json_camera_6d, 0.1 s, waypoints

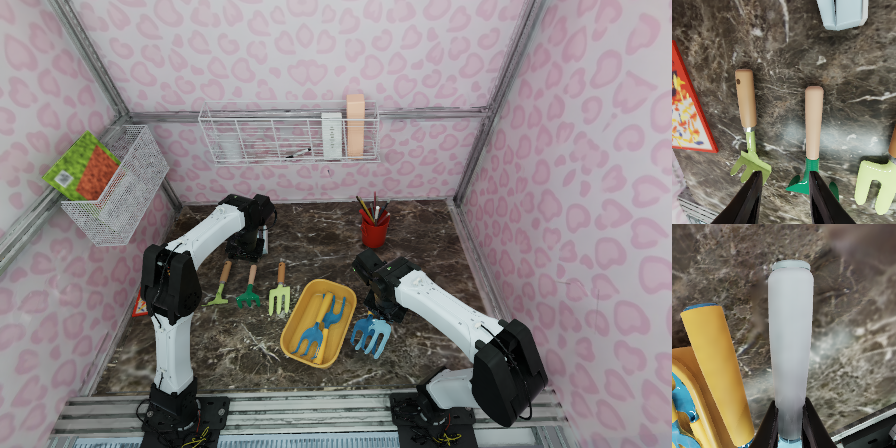R 137 234 807, 13 50 85, 85 38 -36, 18. L -284 112 924, -29 60 75, 96 18 23, 33. Camera 873, -2 -66 -75
{"right": {"position": [0.137, 0.234, 0.807], "rotation": [0.506, -0.775, 0.379, 0.853, 0.383, -0.356], "gripper": 0.018}, "left": {"position": [-0.284, 0.112, 0.924], "rotation": [-0.002, -0.780, 0.625, 0.958, 0.179, 0.226], "gripper": 0.033}}

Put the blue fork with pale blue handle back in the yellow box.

{"right": {"position": [0.143, 0.222, 0.780], "rotation": [0.511, -0.770, 0.382, 0.847, 0.375, -0.377], "gripper": 0.000}, "left": {"position": [-0.284, 0.113, 0.924], "rotation": [-0.004, -0.779, 0.627, 0.958, 0.178, 0.227], "gripper": 0.034}}
